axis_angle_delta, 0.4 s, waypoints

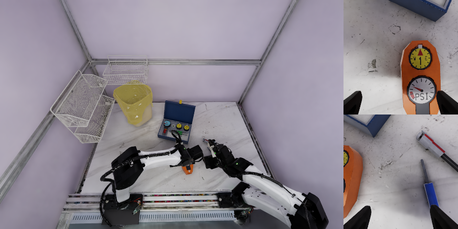R 210 -186 79, 54 20 -82, 30 -95 -4, 77. L 206 -8 78, 40 0 -92, 12 -99 5, 93. Camera -128 64 901, 64 -2 -77, -2 -100 2

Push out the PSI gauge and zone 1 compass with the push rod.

right position: 1.0 -3.9 -0.5; rotation: -0.04 -0.41 0.91 11.0; gripper: 3.5
left position: -0.6 -3.9 -0.7; rotation: 0.67 -0.22 0.71 5.9; gripper: 9.3
